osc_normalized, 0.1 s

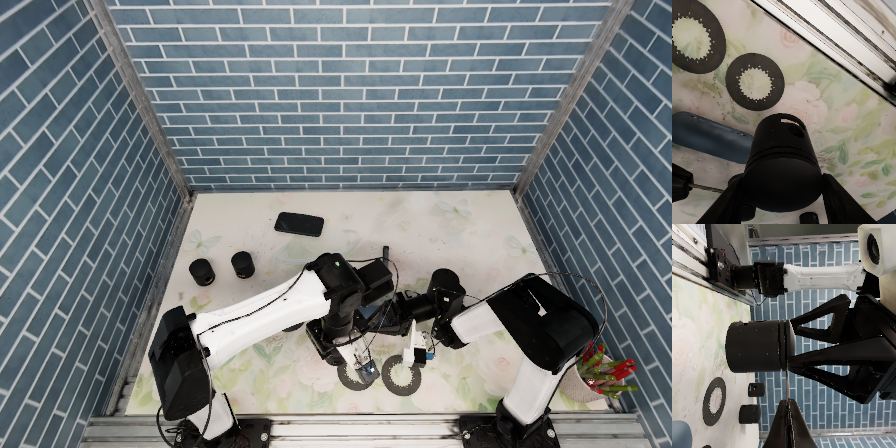R 186 -7 159, -31 95 0, 0 1 100, 2. L 145 60 174, -1 1 -100, -54 84 2, 56. Camera -130 62 889, 64 0 -77, -1 -100 0

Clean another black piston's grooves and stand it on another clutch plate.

[0.000, 0.000, 0.000, 0.001, -0.002, 0.004, 1.00, 0.000, 0.000, 0.000, 0.003, -0.001, 0.240, 0.66]
